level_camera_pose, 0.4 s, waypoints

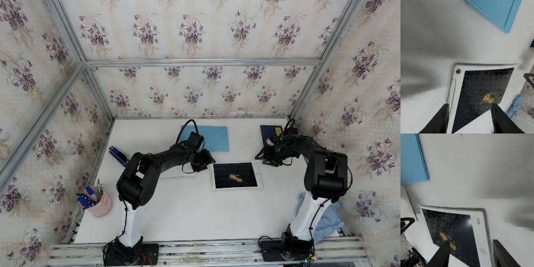R 321 827 530, -56 80 20, 80 59 -13, 49. L 60 828 504, 60 77 20, 73 -63 26, 47. Camera 882, 1 76 65, 100 -2 0
R580707383444580520580559487049 L515707376560577520573437526047

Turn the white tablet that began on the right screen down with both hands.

R580711379441579514577561483048 L515710376558579520574438526046
